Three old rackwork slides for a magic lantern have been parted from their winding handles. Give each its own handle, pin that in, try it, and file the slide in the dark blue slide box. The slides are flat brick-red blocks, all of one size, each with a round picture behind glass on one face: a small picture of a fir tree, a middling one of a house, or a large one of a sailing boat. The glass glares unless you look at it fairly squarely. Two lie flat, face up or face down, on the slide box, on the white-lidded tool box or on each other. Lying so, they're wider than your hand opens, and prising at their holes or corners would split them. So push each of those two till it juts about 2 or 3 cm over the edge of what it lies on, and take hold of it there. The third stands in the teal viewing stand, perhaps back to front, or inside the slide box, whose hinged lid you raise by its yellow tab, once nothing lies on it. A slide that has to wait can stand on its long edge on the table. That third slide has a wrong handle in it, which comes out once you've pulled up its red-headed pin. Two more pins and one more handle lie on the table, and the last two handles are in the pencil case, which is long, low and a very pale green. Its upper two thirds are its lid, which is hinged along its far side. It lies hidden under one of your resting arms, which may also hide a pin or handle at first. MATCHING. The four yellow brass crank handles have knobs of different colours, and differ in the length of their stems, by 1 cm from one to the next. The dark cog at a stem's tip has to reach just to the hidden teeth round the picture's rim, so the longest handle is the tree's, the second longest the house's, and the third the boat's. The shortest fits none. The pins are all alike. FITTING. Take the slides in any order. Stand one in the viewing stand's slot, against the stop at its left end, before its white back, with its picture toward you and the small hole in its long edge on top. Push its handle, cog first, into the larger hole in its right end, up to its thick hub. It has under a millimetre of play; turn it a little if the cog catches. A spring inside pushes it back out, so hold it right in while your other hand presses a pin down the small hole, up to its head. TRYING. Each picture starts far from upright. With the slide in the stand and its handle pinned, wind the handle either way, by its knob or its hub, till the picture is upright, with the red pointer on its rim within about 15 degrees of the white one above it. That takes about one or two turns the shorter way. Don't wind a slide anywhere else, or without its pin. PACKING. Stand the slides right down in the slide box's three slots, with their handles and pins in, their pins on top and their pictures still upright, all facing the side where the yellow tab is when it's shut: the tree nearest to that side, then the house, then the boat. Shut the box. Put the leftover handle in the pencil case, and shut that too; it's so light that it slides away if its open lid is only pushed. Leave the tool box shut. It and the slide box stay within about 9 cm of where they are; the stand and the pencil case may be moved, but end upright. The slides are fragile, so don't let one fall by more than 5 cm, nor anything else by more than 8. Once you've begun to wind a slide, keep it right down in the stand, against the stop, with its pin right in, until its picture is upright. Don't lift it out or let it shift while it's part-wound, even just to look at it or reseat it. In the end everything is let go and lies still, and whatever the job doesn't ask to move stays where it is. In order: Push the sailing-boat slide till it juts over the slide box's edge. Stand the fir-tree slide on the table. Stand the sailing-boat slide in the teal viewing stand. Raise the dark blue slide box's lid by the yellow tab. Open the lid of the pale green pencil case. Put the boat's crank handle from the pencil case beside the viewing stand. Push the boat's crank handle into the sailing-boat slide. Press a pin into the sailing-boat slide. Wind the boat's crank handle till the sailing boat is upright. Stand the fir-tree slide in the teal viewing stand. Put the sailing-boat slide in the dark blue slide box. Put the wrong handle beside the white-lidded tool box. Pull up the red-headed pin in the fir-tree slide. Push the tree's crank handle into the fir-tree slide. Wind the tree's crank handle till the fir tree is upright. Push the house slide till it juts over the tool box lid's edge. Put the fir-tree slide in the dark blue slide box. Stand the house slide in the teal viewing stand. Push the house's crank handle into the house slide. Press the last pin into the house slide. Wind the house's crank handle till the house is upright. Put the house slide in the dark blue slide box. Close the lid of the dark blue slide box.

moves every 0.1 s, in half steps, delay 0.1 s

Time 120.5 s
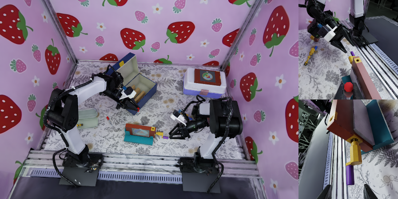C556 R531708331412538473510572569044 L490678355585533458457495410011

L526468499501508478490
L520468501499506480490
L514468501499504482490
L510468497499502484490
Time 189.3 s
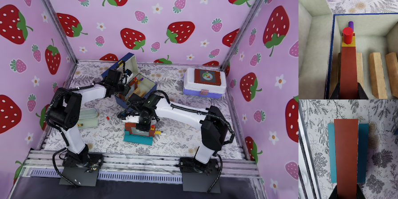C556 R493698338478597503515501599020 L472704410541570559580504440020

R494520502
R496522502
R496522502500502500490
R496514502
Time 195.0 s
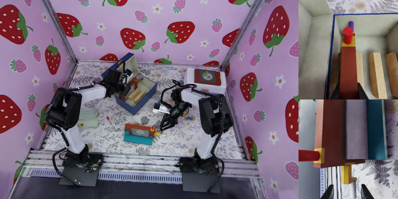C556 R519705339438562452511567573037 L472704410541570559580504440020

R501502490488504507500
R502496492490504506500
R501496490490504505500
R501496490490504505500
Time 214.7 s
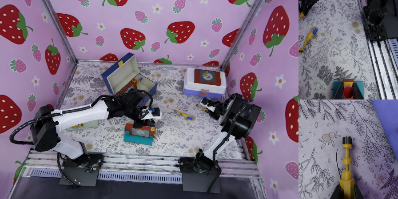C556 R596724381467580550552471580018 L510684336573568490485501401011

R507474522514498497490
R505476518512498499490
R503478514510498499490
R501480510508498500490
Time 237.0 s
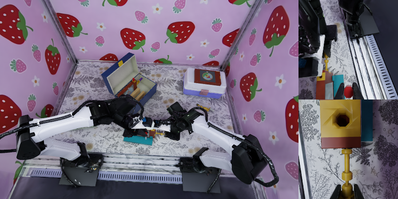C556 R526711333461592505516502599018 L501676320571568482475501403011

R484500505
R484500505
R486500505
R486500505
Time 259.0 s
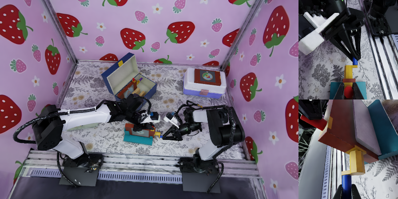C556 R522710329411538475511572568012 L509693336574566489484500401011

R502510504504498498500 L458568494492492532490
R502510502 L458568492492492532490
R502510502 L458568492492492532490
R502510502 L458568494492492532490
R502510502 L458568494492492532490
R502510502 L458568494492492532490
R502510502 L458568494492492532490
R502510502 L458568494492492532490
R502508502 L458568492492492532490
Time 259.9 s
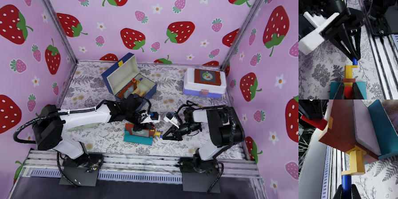C556 R522710329411538475511572568012 L509693336574566489484500401011

R502506502 L458568492492492532490
R502504502 L458568494492492532490
R502504502 L458568492492492532490
L458568492492492532490
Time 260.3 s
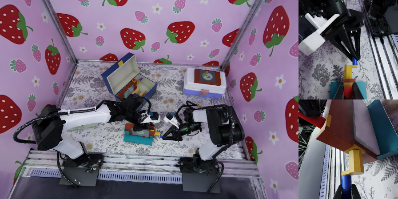C556 R522711329411539475511571569012 L509693336574566489484500401011

L458568494492492532490
L458568494492492532490
L458568492492492532490
L458568494492492532490
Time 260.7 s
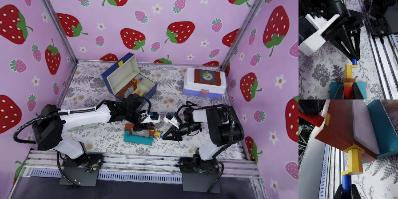C556 R522711329412539474511571570012 L509693336574566489484500401011

L458568494492492532490
L458568492492492532490
L458568492492492532490
R500498500500500500525 L464558494491492528490
R500498500500500500525 L470548494493494522490
R500498500500500500515 L476540495495496518490
L482530495495496514490
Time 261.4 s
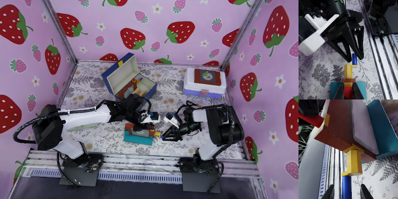C556 R522711329412539475511571570036 L509693336574566489484500401011

L488522499497498510490
L492514498498498506490
R512496495502496500500 L496508500498498504490
R526490495506492500500 L500504500500500502490
R544484500504494498500 L500504500500500502524
R558482499498494496500 L498504500500500502524
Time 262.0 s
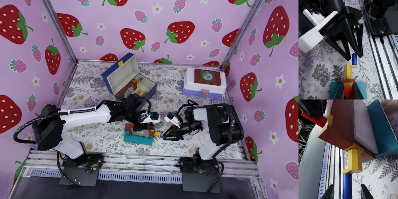C556 R524710330412540475510569572036 L509693336574566489484500401013

R561478513499500490471 L498504502500498502518
R559476523501504484471
R554468535509502478486
R550464544513500473500 L504496502
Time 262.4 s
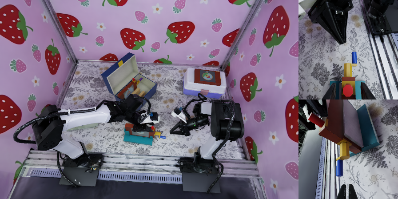C556 R533707336413544480516566573005 L509694336574567488485500401034

R546462544513498471500 L504496502
R544464544511496471500 L498486500500500502500
R544466546508496470500 L494478498
R545466552510496469500 L490466499498502502500
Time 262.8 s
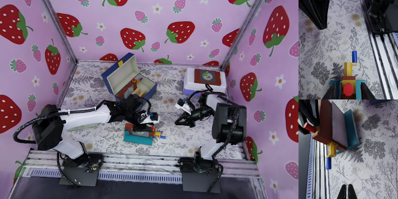C556 R540701347419557486524554581004 L508695336573568489485499401034

R545468556510498469500 L490452501
R543474556508498470500 L490442503
R543478558507500472500 L488438501502502496500
R532490536501500478500 L492450498502504496500
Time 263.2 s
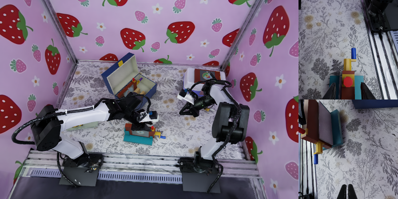C556 R546694359429570492528539588004 L506692336571570488486498401034

R532490538501500478500 L492444498504504496510
R534488546503500476500 L490436499504502496510
R539480566511500473500 L488422503504502496506
R530488547507502480500 L492430502506502494500
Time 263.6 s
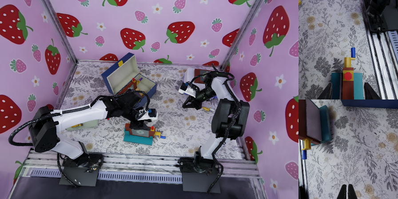C556 R551690368437577496530530591004 L505687337570571489486498401043

R530492545507502480500 L478450501506502504500
R533492552507502478500 L462468498505502516500
R540486574513500473500 L448472503505502524500
R531492555509502480500 L458472504507502518500
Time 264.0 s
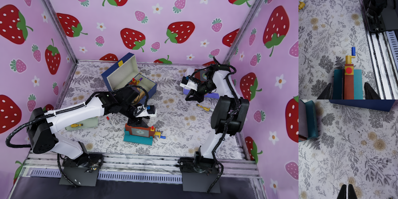C556 R556687377445583502532519593004 L502681338567573490486499401043

R533494552509502478500 L456504500505502518500
R533496556511502477500 L454532496505502520500
R538490578517500473500 L450548499505502522500
R529494559513500479500 L458538498505502518500
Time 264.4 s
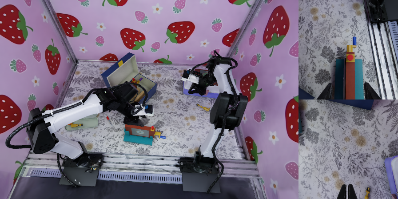C556 R561684387453588508533509594004 L496682339560579491486500401043

R529498561513500477500 L470536500505502512500
R531498566515500475500 L480534499504502508500
R536494584519500473500 L482544499502502506500
R529498565515500479500 L490528503
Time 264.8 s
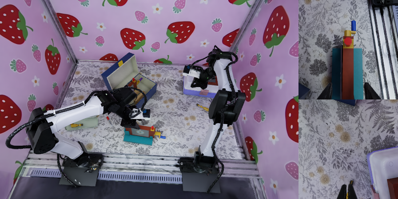C556 R565683397462591514534499594004 L491690338553584491485499401043

R531500564517500477500 L498510506
R534500570519498475500 L502498506506502498500
R541496590525498471500 L502496504
R532498572521500477500 L502496502
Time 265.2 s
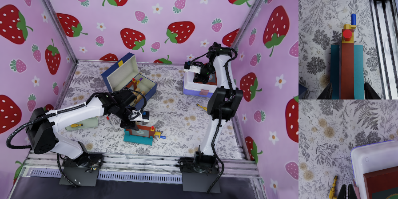C556 R570682406471593521532489594004 L490693339552585491485499401043

R534502572521500477500 L502496500
R540500578523500475500
R547498598529500471500
R538500578523500477500
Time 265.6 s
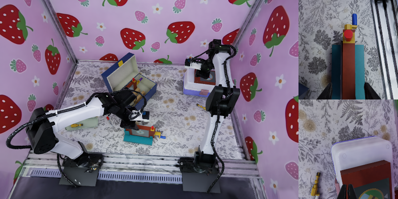C556 R575682416480594528530478593004 L491693339552585492485500401043

R542502576523500477500
R550500580525502475500
R561498593531502470500
R569504591530502468500
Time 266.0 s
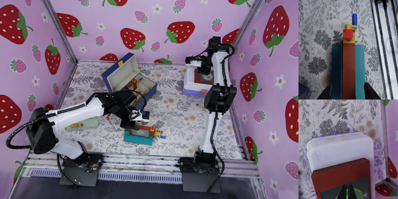C556 R579683426489593536526468591004 L491693339552585492485500401043

R572504582531502470500
R572498574529502473500
R565492567529504475500
R557492557525502479500
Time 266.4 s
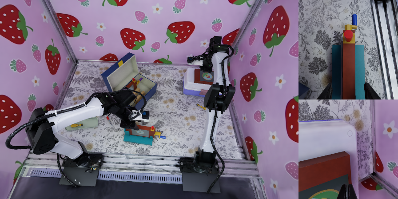C556 R587686434498590544520458588004 L491692339552585492485501401043

R550492548523502481500
R546496540519502485500
R544498536517504487500
R540488534519504487500
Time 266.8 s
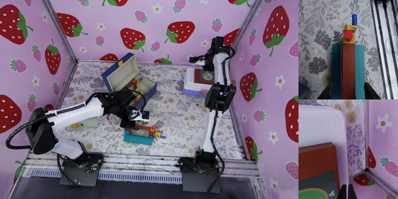C556 R592686438503587548516452586004 L491692339552585492485501401044

R536490532517504487500
R536488530517504487500
R536480530519504487500
R531480526517504489500
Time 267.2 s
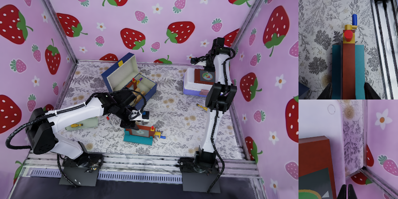C556 R595688440505586550514450585004 L491692339552585492485501401044

R525476523516506491500
R521470523516506493500
R519470521516506493500
R517470521516504493500
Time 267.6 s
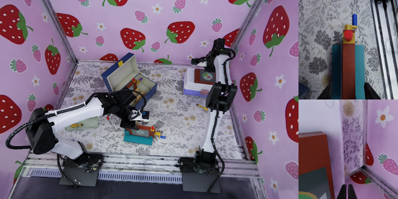C556 R597689440506586551514449585004 L491692339552585492485501401044

R517470521516504493500
R515472517514504495500
R513476511510504495500
R508482506508502498500
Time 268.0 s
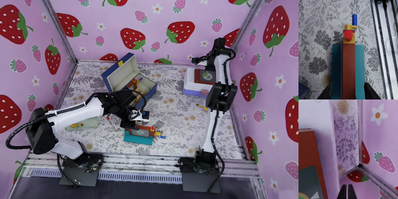C556 R598688442509584554513445583004 L491692339552585492485501401044

R502484504
R500486500
R498486498
R498486498
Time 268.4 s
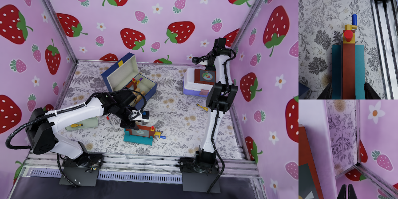C556 R599687443510583556513444581004 L491692339552585492485501401044

R498490498
hold
hold
R498504500
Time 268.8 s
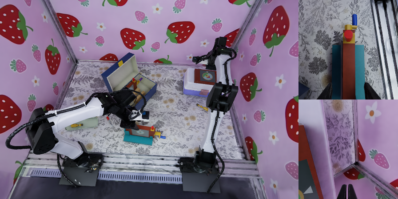C556 R599685443510582557513442581004 L491692339552585492485501401044

hold
R498504500
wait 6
R498510500 L504510502500500498500
R498520502502500500500 L506522502502500496500
R498530500 L508534502
R498532498 L508542500
R498518502506498500500 L510542499500502498500
R498506502508498498500 L510544497
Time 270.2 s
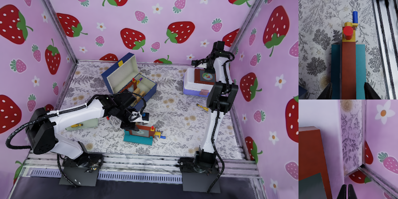C556 R599693441509584553514446583004 L491696339553584493485502401044

R498494504510498497500 L508538498
R498490504508498498500 L506530496
R498490494506498500500 L506518500
R495488484506498500500 L504518498
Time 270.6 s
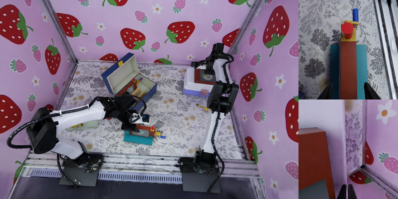C556 R599694441510583555514444582004 L491699339554584493484502401044

R495488474 L502518498
R492490466 L502518496
R494494468 L502516496
R494500470 L500510496
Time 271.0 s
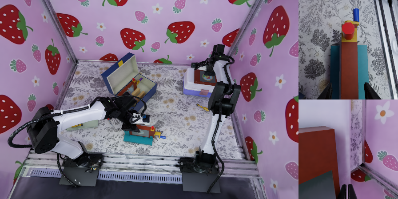C556 R598692438510581557513442580004 L492700339554584493484502401044

R495504474 L500504498
R497506476
R497508476
R497508474
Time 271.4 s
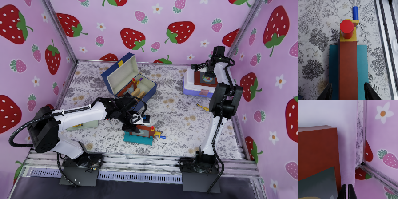C556 R597692435510581558513441580004 L492701339554584493484502401044

R497510472
R497510476494498500500
R497512484494498500500
R497514488494498500500
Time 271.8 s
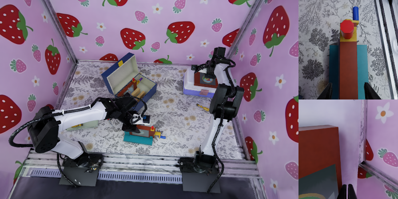C556 R597691432510580559513440579004 L492701339554584493484502401044

R497512488494498500500
R497512488494498500500
R497514488494498500500
R497512488494498500500
R497512488494498500500
R497512488494498500500
R499512490
R500512492
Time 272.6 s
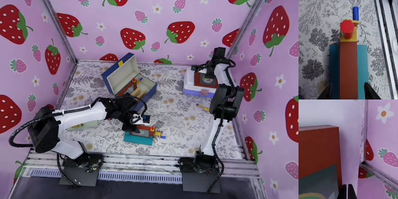C556 R597691432510580559513441579004 L492701339554584493484502401044

R500512494
R500512494
R500512494
R500512494
R500512494
R500510494
R500510494
R500510494
R500510494
R500510494
R500508496
R500508496
R500508498
R500508498
R500508498
R500512496490502503500 L500500500498500500460
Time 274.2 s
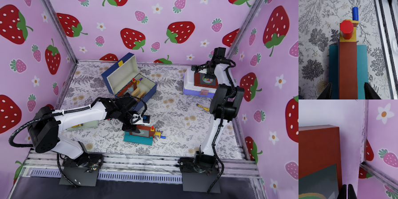C556 R597691432510581558512441580004 L492701339554584492484502401044

R502516496482502503500 L500500500498500500460
R502516504476502503500 L500500500498500500478
R505518514476502503500 L500500498498500500481
R507512524482502503500 L500500498500500500481
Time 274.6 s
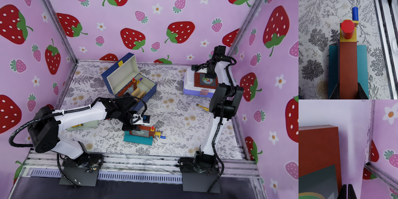C556 R597692431508586551513448585004 L492701338554584492484501401020

R507502528488502501500 L500500498498500500481
R507496524
R505492520
R505488518508502498500 L500484496
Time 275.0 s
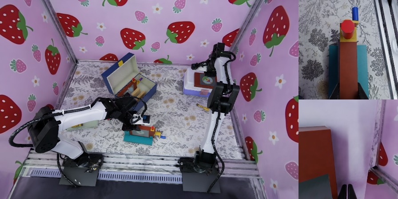C556 R597694432506591542514458589004 L492701338554584492484501401020

R505486522510502495500 L498466494496500502490
R505486522510502495500 L498448494
R505488522510502495500 L500432494
R505488522510502495500 L498418494
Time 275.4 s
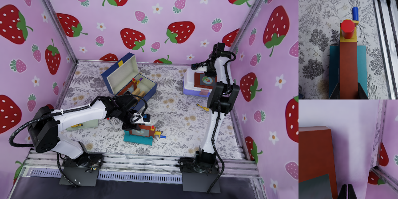C556 R597695432506591541514458590004 L492698339553585492484500401020

R505488522510502497500 L496408492498500502490
R505488522510502497500 L500396496502500498490
R505486520510502497500 L502390498
R501484518510502499500 L504410500504500494490
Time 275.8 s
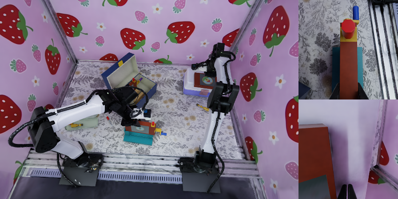C556 R598695432508591541515458590004 L492687339551585490484498401020

R501482516510500499500 L504408508506494496490
R501484514508500500500 L505404514506486496490
R501486510506500500500 L507406518506484496490
R500490506 L506412542508472498490
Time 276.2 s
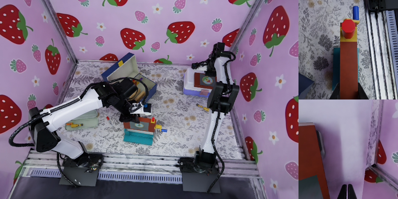C556 R598694434509590544515455588004 L492675339551586491487497401020

L501426560508460500490
L500438580508450502490
L497444596510444501490
L495450608512440499490
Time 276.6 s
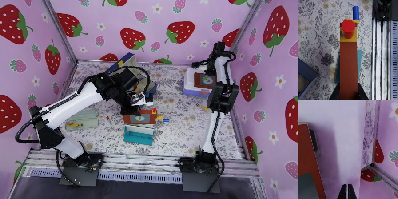C556 R598693434509589545515454588004 L492667344549587498504495400020

L494456614514440497490
L494462616514442495490
L494464618516442495490
L499464594518456493490
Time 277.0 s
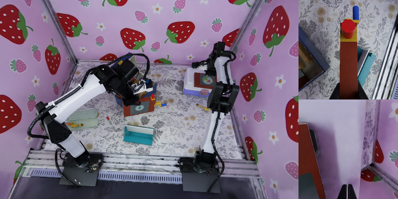C556 R598693434509589545515454588004 L491666358544589510531495405020

L499466594520458493490
L501466602520456491490
L503462600521460489490
L504468610523458489490
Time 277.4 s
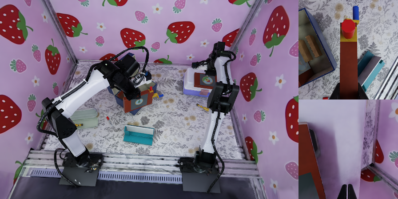C556 R598693434509589545515454588004 L490667368539591517549495413020

L502472612525456489490
L505470608527460487490
L504478612527460487490
L503482606529464486490
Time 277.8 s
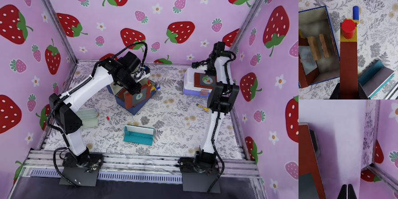C556 R598693434509589545515454588004 L489671379534591523563496423020

L505484602529466486490
L505482592529470488490
L504490574526476491490
L503492562524482493490
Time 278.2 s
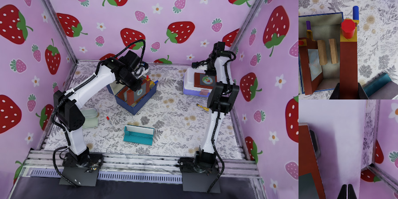C556 R598693434509589545515454588004 L489675388533590530573497432020

L503492554524484493490
L503486552524486493490
L503482552526488491490
L503478552526488491490
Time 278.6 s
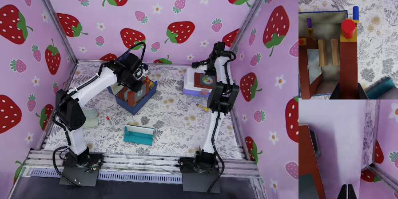C556 R598693434509589545515454588004 L489679389531590531576497435020

L503478552526488493490
L503474552526488493490
L503470550526490493490
L502468546524490493490
